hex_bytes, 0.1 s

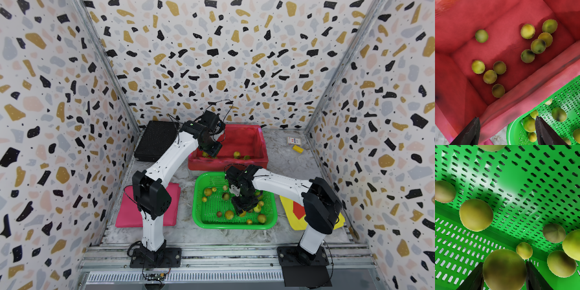R 125 810 289, -5 97 -23, 89 15 43, 42. L -13 656 523, 21 89 40, 81 7 -58, 60. Camera 891, 1 77 64, 100 -2 0

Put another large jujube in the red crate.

81F81278E7F38438039D67D18257ED7EA7F481B5B7
